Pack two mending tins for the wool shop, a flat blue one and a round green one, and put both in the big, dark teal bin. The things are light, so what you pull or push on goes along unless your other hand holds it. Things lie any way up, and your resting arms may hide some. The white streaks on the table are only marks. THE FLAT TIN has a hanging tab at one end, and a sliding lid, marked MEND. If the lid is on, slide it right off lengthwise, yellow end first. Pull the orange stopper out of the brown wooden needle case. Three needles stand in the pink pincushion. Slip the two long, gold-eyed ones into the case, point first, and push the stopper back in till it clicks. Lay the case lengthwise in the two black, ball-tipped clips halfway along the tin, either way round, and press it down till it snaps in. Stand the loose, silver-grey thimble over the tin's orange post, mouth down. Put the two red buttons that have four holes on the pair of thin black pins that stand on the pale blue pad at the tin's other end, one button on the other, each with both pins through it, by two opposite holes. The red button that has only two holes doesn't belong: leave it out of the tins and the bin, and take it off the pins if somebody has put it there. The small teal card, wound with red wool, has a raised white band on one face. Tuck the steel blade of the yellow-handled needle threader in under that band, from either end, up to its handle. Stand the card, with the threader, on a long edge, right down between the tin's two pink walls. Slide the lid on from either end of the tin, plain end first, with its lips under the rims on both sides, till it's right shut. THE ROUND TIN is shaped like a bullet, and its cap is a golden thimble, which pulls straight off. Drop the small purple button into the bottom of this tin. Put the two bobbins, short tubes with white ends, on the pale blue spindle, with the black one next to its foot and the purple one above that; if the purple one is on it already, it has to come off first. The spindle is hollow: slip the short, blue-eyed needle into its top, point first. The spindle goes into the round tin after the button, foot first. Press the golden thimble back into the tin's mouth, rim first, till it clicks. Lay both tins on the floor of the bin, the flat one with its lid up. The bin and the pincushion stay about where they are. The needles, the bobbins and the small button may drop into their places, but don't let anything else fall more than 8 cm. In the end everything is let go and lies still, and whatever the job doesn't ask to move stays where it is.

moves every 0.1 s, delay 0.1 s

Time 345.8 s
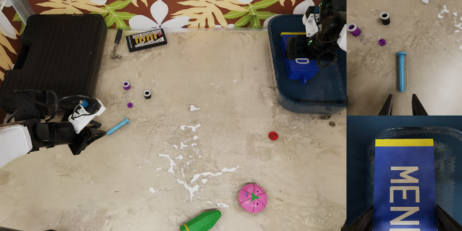C561 R593663394501589545600501496081 L444665331557572541558500419027

R499479507506500499490
R500482505505500500490
R501490503
hold
R500505499
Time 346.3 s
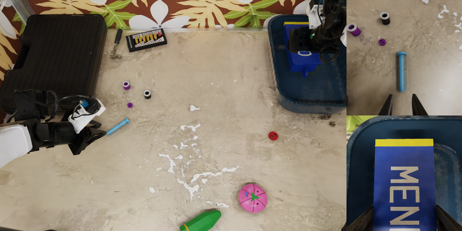C561 R593657396502586551600500496081 L444665331557572541558500419027

R500505499
R500505499
R500505499
R500505499
R500505499
R501505499
R501505499
R501504499
R501512500
R501518500
R501520500
R500524499
R500526498
R501525499
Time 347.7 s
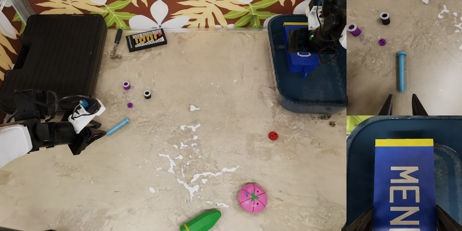C561 R593659396502586551600500496081 L444665331557572541558500419027

R501525499
R501522499
R501525498497500500490
R500526498497500500490
R500526498497500500490
